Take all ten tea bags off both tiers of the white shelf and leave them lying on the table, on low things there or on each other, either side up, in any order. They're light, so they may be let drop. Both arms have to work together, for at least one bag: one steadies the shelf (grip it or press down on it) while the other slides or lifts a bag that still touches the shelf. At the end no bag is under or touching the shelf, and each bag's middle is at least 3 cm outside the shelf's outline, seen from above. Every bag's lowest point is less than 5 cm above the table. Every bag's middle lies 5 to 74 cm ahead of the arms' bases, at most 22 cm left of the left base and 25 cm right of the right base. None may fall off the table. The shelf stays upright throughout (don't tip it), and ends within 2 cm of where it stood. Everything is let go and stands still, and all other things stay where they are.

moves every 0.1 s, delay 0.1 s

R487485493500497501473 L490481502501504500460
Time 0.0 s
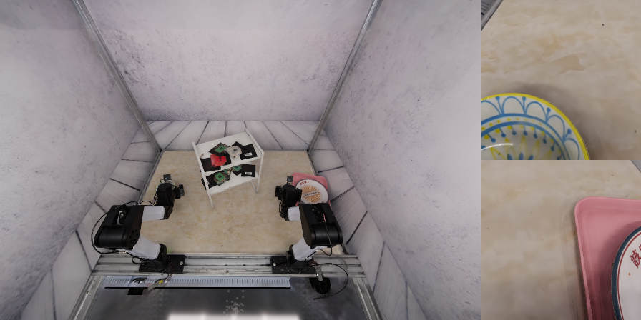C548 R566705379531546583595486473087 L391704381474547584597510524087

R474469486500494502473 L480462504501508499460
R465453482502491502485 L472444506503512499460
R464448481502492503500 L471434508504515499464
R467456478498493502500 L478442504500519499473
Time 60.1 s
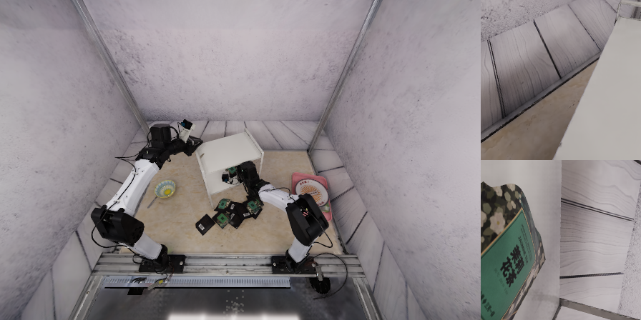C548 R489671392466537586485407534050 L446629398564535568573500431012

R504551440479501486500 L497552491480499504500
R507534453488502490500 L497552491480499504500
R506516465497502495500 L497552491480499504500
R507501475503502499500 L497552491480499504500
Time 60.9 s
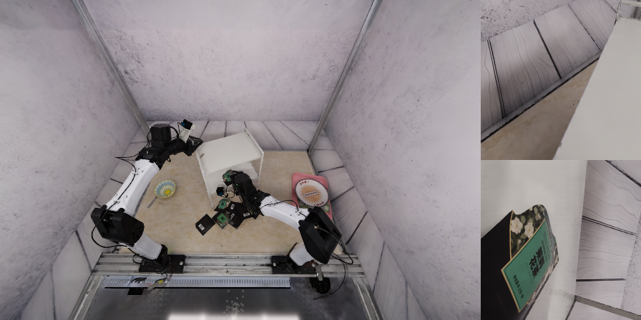C548 R486669374465537586483407533050 L446629398564535568573500431012

R515483474506502504500 L497552491480499504500
R515483470506501504500 L497552491480499504500
R513489476504501502500 L497552491480499504500
R509493486502502501500 L497552491480499504500
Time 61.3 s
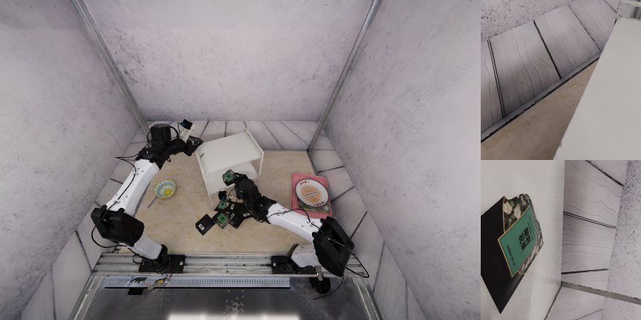C548 R489662366462529588487404526050 L446629398564535568573500431012

R507501495 L497552491480499504500
R506506497499503499500 L497552491480499504500
R505507497 L497552491480499504500
R505507497 L497552491480499504500
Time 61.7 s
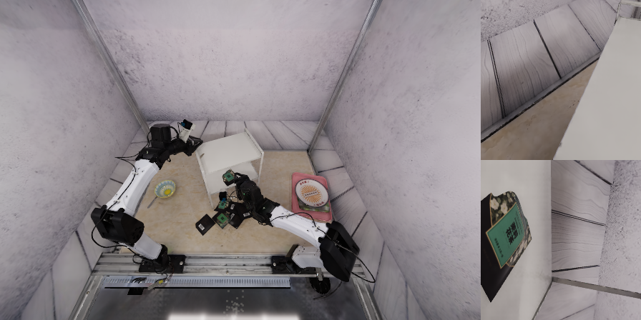C548 R490661366463528588488404525050 L446629398564535568573500431012

R504506497 L497552491480499504500
R503504497 L497552491480499504500
R502501498 L497552491480499504500
R502500499 L497552491480499504500
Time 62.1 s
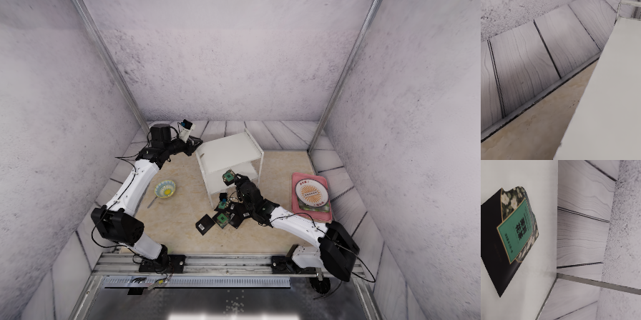C548 R491663365464529589488404526050 L446629398564535568573500431012

L497552491481499504500
L497552491480499504500
L497552491480499504500
L497552491480499504500
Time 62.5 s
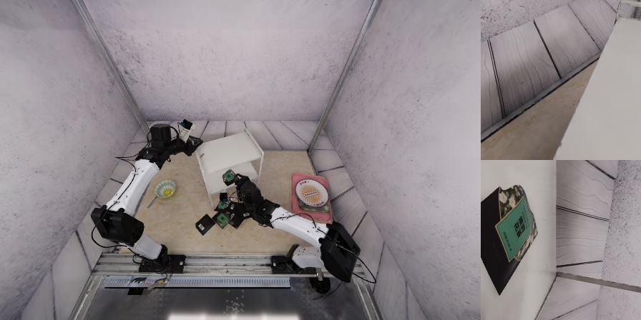C548 R491662365464529589489404526050 L446629398564535568573500431012

L497552491480499504500
L497552491480499504500
L497552491480499504500
R495495513502496500500 L497552491480499504500
R491490527503493501500 L497552491480499504500
R487487534504491502500 L497552491480499504500
R479486540505491502500 L497552491480499504500
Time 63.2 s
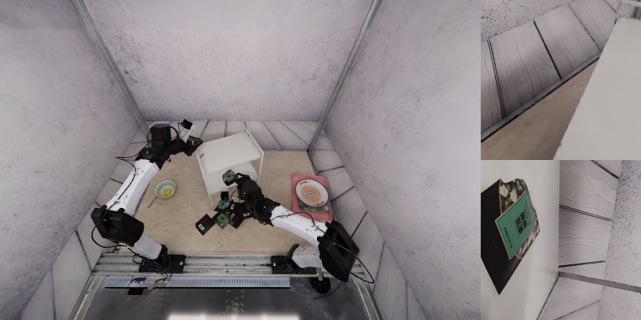C548 R492664371464530588487405528050 L446629398564535568573500431012

R473485540506490503500 L497552491481499504500
R471487542505491502500 L497552491480499504500
R471490543505492502500 L497552491480499504500
R471491543505494502500 L497552491480499504500
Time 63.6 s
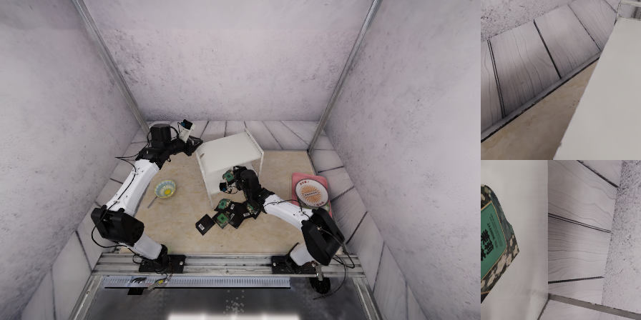C548 R486664383459529586487404526050 L446629398564535568573500431012

R472493542505495502500 L497552491480499504500
R480508529501496500500 L497552491480499504500
R488522516498497498500 L497552491480499504500
R494529507496497497500 L497552491480499504500
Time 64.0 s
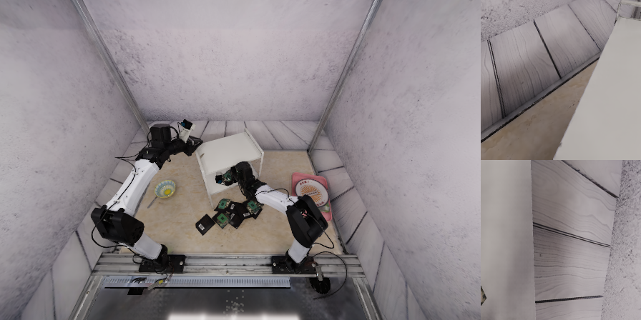C548 R481666392457530585486405527050 L446629398564535568573500431012

R497536502494497495500 L497552491480499504500
R499545498492498493500 L497552491480499504500
R501548496491498493500 L497552491480499504500
R498536486485499490500 L497552491480499504500
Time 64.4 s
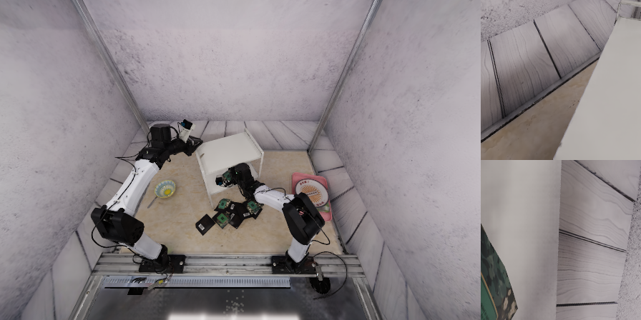C548 R481671392457532584485405529050 L446629398564535568573500431012

R495529476479499486500 L497552491481499504500
R496529463480500487500 L497552491480499504500
R497532450485499489500 L497552491480499504500
R501533451490499491500 L497552491480499504500
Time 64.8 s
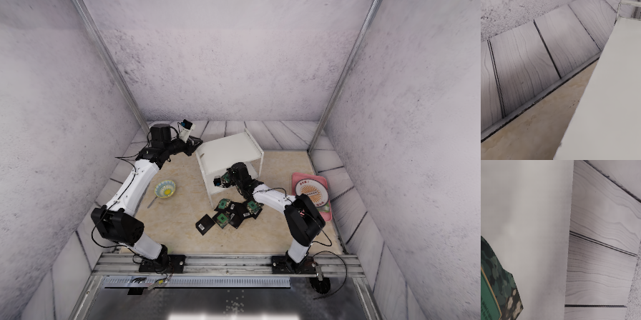C548 R478671385458541581481409537050 L446629398564535568573500431012

R503530454492500492500 L497552491481499504500
R503527456492501492500 L497552491481499504500
R503525456492501492500 L497552491480499504500
R502514453495501495500 L497552491480499504500
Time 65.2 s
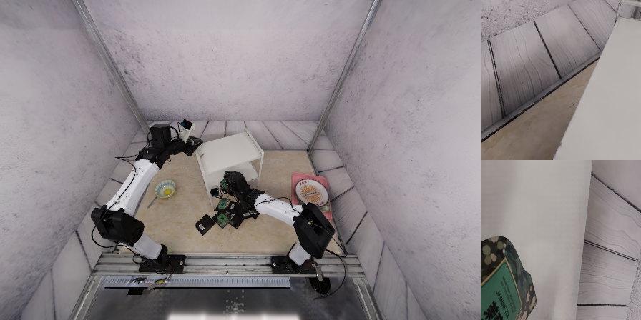C548 R476671371458542580480409537050 L446629398564535568573500431012

R502503452498501498500 L497552491481499504500
R505489462505501502500 L497552491480499504500
R508476475512502506500 L497552491480499504500
R515473487509506506500 L497552491480499504500
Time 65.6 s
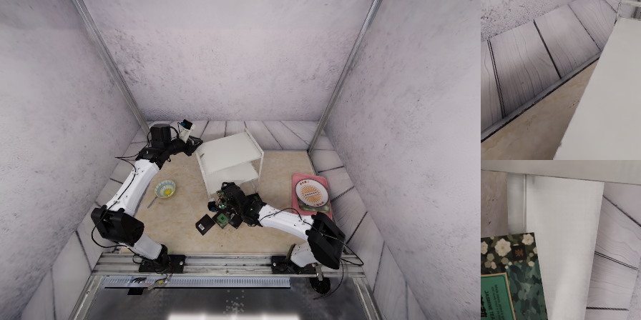C548 R476670356455541579478409535050 L446629398564535568573500431012

R518473493504509505500 L497552491480499504500
R523489496497511501500 L497552491480499504500
R529509498491512496500 L497552491480499504500
R527522503486508494500 L497552491480499504500
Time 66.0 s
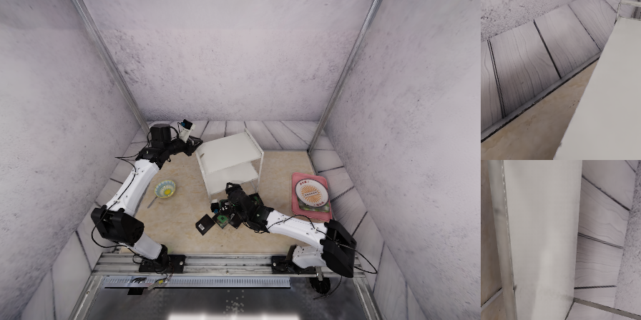C548 R483666353461539583484408536050 L446629398564535568573500431012

R523528505483503493500 L497552491480499504500
R522531508483501493500 L497552491480499504500
R517529507484498494500 L497552491480499504500
R511527505486496494500 L497552491480499504500
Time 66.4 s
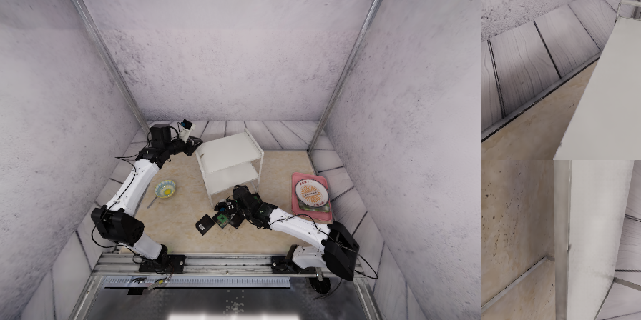C548 R492676356470554579480416550050 L446629398564535568573500431012

R507526504487496495500 L497552491480499504500
R501520502491496495500 L497552491480499504500
R500517501492496496500 L497552491480499504500
R501513501494496496500 L497552491480499504500
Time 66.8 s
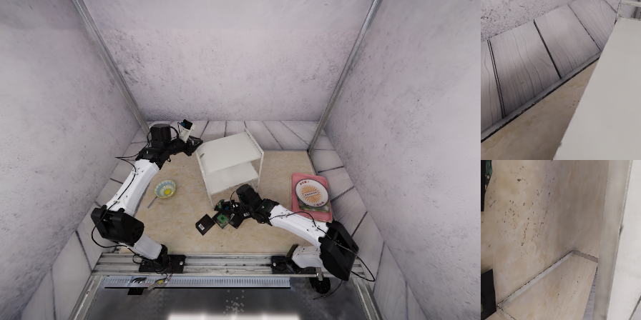C548 R495682356472563573477422558050 L446629398564535568573500431012

R503513503494497497500 L497552491480499504500
R503513502495498497500 L497552491480499504500
R502513502495498496500 L497552491480499504500
R502514501495497496500 L497552491480499504500
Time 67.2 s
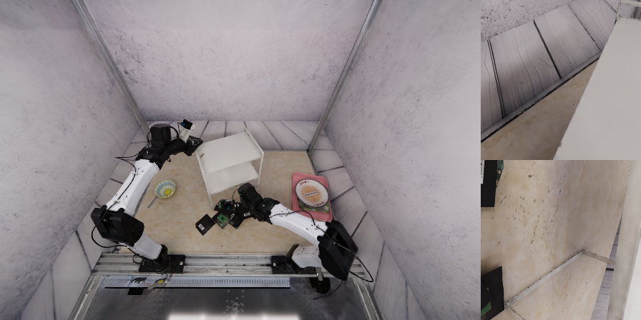C548 R497684357472565571476424561050 L446629398564535568573500431012

R503515501494498496500 L497552491480499504500
R504515501494498496500 L497552491480499504500
R502513500495498496500 L497552491480499504500
R500510500496497497500 L497552491480499504500
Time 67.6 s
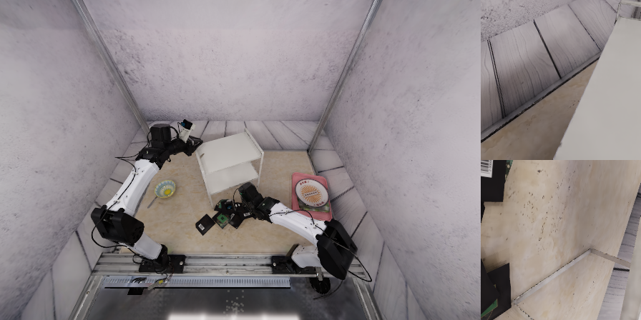C548 R499686357474568569476427563050 L446629398564535568573500431012

R499509500497497497500 L497552491480499504500
R498508500497497498500 L497552491480499504500
R498507500498498498500 L497552491480499504500
R499508500498498498500 L497552491480499504500
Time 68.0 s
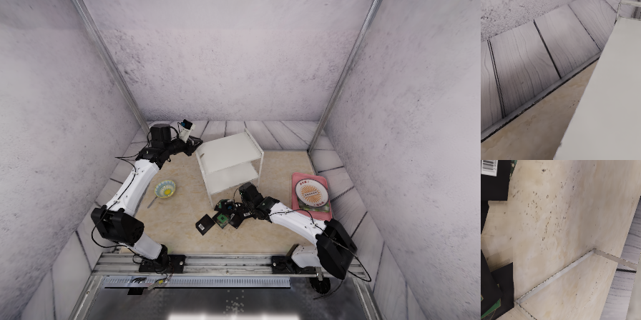C548 R499686357474569568475427564050 L446629398564535568573500431012

R499506500498498498500 L497552491480499504500
R499503500 L497552491480499504500
L497552491480499504500
L497552491480499504500
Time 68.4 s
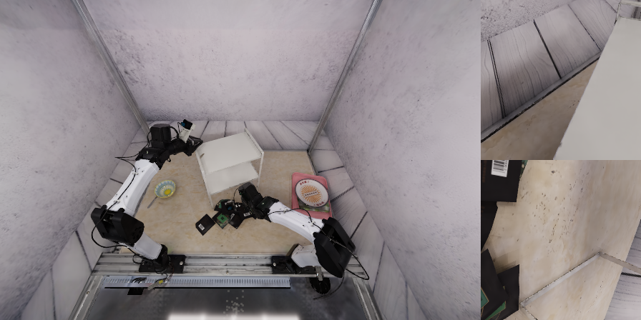C548 R499688357474571566472429565050 L446629398564535568573500431012

R499498501 L497552491480499504500
R499498501 L497552491480499504500
R499498501 L497552491480499504500
R499498501 L497552491480499504500
R499498501 L497552491480499504500
R499498501 L497552491480499504500
R499497501 L497552491480499504500
R500498501 L497552491480499504500
L497552491480499504500
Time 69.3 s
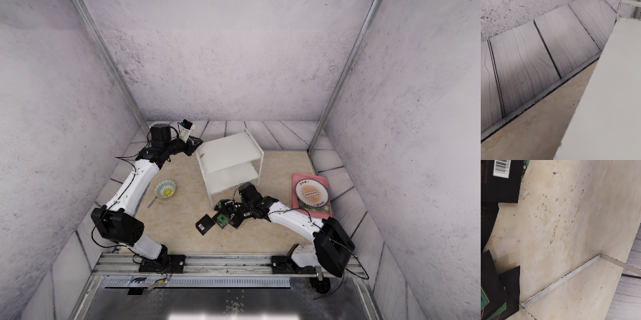C548 R498688357474570566472429565050 L446629398564535568573500431012

L497552491480499504500
L497552491480499504500
R489507501504496505500 L497552491480499504500
R478515501508491510500 L497552491480499504500
R469521501512487515500 L497552491480499504500
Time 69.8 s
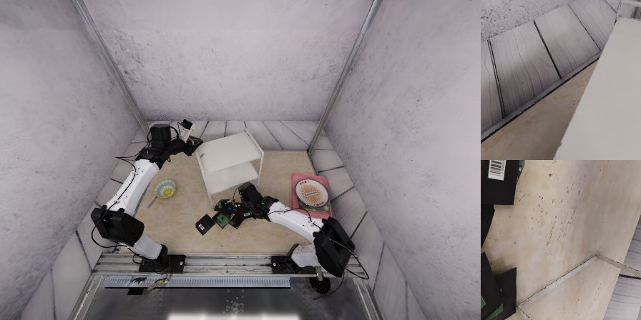C548 R497689358470568567474426562050 L446629398564535568573500431012

R463522501513484517500 L497552491480499504500
R457512504516483521500 L497552491480499504500
R452502507519482524500 L497552491480499504500
R453497509521483526500 L497552491480499504500
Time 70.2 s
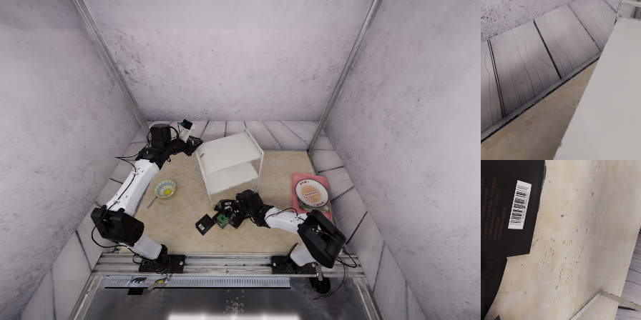C548 R489702358454558567475419554050 L446629398564535568573500431012

R455493510522483527500 L497552491480499504500
R454485515520486524500 L497552491480499504500
R452477518518489521500 L497552491480499504500
R457470518515493517500 L497552491480499504500
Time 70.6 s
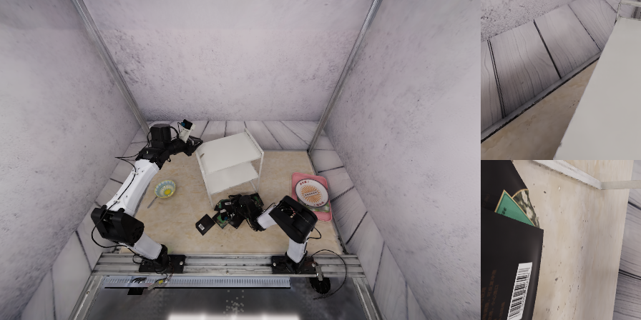C548 R477709362437543565482411542050 L446629398564535568573500431012

R459472522512495513500 L497552491480499504500
R463483522507497508500 L497552491480499504500
R474509514501497501500 L497552491480499504500
R485530505497498496500 L497552491480499504500
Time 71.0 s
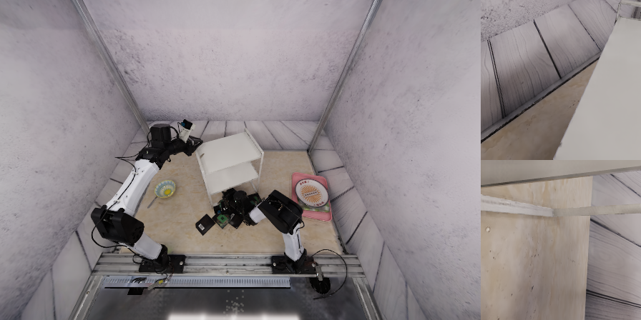C548 R465703372432529567491406532050 L446629398564535568573500431012

R495538496494498493500 L497552491480499504500
R501541490493498492500 L497552491480499504500
R505536487493498492500 L497552491480499504500
R512532475492499491500 L497552491480499504500
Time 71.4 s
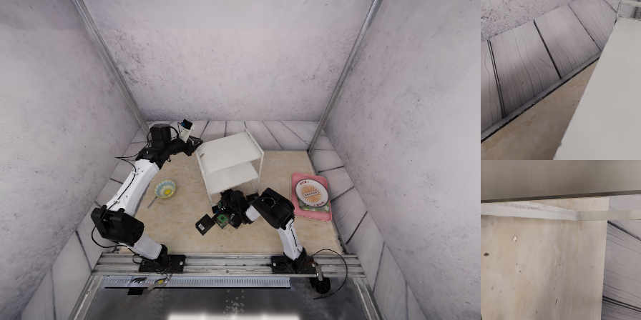C548 R465711372434535566487408536050 L446629398564535568573500431012

R521533462489499489500 L497552491480499504500
R527534453487499487500 L497552491480499504500
R531532446485499485500 L497552491480499504500
R532530446485500485500 L497552491480499504500
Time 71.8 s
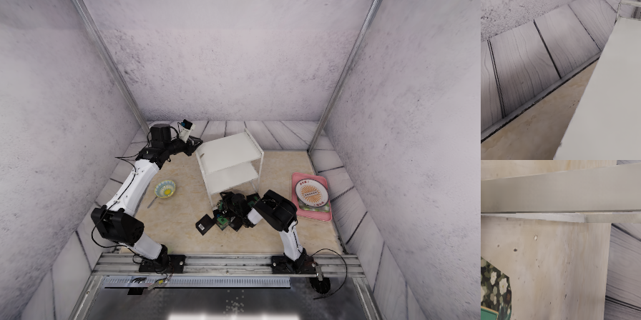C548 R468711364433540563483409538050 L446629398564535568573500431012

R534529447485501485500 L497552491480499504500
R530515454490502490500 L497552491480499504500
R526501461495502496500 L497552491480499504500
R520499472497502498500 L497552491480499504500
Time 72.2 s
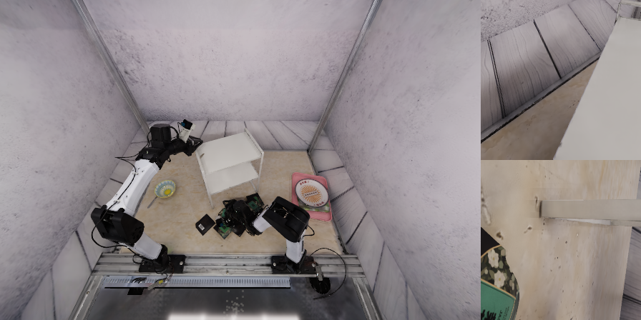C548 R474712350436548560476413544050 L446629398564535568573500431012

R514485485503502504500 L497552491480499504500
R509471496508502509500 L497552491480499504500
R515471507508507508500 L497552491480499504500
R519473516507512507500 L497552491480499504500
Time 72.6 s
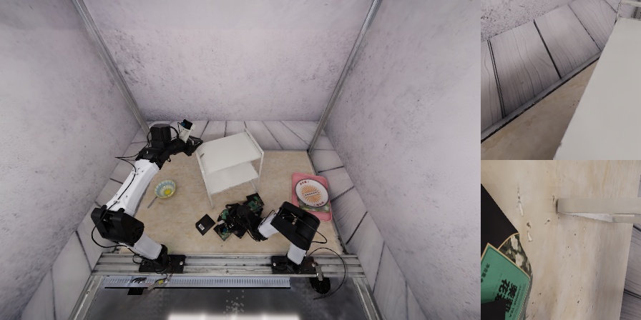C548 R477708347435545561478412542050 L446629398564535568573500431012

R523477527506517504500 L497552491480499504500
R528482534505520502500 L497552491480499504500
R532487536504522500500 L497552491480499504500
R534490537503522499500 L497552491480499504500
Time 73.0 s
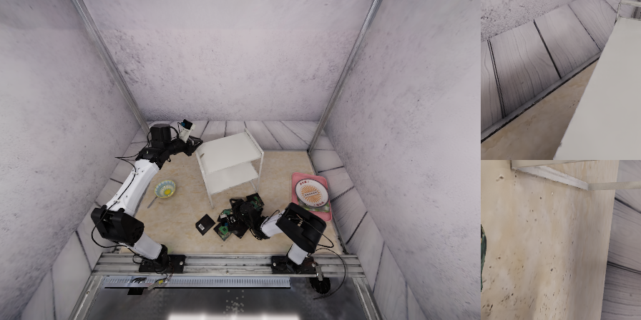C548 R484704356445541573486410540050 L446629398564535568573500431012

R535494535502522498500 L497552491480499504500
R536498533501523496500 L497552491480499504500
R536499533501523496500 L497552491480499504500
R537501532501523496500 L497552491480499504500
